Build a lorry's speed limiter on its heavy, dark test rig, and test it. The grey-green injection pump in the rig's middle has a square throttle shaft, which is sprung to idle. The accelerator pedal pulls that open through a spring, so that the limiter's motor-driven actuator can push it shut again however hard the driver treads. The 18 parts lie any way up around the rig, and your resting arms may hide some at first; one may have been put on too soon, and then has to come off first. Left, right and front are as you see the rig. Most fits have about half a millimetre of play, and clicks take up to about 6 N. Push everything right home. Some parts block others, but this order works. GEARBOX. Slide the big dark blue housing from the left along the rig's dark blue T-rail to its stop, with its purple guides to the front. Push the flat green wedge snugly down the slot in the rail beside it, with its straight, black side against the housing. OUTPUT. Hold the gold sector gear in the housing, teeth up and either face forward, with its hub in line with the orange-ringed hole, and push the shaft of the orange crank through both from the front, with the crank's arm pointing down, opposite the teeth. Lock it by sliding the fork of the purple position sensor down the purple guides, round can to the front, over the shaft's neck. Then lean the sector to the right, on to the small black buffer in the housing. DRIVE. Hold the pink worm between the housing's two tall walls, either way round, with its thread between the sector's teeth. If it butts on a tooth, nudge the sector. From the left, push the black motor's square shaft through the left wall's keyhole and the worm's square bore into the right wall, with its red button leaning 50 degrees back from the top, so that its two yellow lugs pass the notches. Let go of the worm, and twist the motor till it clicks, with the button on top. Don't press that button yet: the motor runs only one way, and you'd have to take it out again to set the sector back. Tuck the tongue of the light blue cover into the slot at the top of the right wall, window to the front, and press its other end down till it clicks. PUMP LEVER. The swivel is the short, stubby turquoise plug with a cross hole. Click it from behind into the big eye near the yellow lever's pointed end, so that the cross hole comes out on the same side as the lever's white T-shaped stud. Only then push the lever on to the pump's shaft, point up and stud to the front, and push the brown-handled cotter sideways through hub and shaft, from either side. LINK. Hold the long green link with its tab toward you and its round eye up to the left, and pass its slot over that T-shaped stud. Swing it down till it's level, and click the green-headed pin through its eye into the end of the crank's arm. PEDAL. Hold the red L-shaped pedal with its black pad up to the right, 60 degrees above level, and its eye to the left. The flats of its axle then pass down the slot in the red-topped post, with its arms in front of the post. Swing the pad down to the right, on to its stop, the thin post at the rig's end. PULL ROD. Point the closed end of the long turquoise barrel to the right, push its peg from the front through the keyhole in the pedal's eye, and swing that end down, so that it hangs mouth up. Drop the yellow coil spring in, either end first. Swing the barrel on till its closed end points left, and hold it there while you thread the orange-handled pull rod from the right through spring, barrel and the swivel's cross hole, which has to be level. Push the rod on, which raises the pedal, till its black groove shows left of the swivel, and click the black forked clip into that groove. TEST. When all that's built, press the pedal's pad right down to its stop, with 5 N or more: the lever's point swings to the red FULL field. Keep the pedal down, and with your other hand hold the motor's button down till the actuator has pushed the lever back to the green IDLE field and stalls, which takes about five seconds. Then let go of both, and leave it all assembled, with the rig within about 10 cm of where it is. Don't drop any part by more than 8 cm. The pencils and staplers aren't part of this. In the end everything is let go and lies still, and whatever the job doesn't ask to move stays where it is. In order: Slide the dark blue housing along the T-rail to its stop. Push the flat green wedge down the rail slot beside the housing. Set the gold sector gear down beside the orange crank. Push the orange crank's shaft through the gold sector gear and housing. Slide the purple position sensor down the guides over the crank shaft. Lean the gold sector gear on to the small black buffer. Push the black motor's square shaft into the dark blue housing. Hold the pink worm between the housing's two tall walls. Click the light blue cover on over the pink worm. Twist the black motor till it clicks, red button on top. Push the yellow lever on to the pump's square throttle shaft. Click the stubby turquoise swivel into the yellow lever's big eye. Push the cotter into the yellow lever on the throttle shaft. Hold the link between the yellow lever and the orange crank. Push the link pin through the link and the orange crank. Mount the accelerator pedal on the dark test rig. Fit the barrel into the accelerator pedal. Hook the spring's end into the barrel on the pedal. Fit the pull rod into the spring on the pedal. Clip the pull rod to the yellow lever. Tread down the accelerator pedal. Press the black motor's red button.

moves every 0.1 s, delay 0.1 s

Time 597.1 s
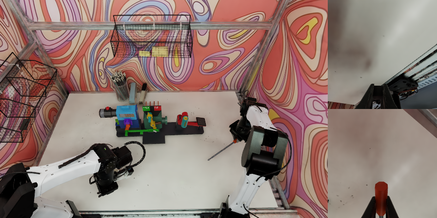C550 R590703368502600502556500417014 L439704308480597486554499416013

hold
hold
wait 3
R498493514507494495490 L525504511502502486490
R495485527514487490490 L549508523503504472490
